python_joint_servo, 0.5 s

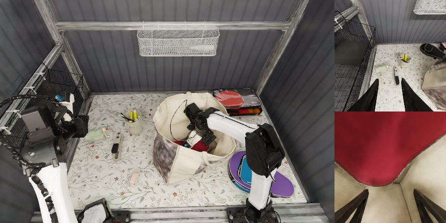R joints 32 110 83 -53 17 -99, 362 -135 73, 29 -16 -94, 75 65 12, 94. L joints 23 55 80 -57 20 13, 264 357 359, 86 0 -52, 0 -100 0, 45. Camera -137 53 865, 64 -2 -77, -2 -100 0
right.servo_j([0.555, 1.919, 1.453, -0.928, 0.300, -1.734])
right.gripper.move(0.094)
left.servo_j([0.398, 0.963, 1.392, -1.002, 0.343, 0.218])
left.gripper.move(0.045)

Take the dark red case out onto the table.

right.servo_j([0.541, 1.923, 1.415, -0.953, 0.309, -1.665])
